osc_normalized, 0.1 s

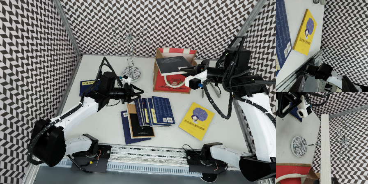R 255 -119 395, 40 85 -34, 45 14 88, 10. L 248 60 220, 24 -91 -34, 9 -33 94, 39. Camera -170 45 867, 55 3 -83, 6 -100 0

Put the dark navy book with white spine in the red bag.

[0.109, -0.105, 0.130, 0.088, 0.149, -0.073, 1.00, -0.009, -0.058, -0.055, 0.070, 0.015, -0.046, 0.21]
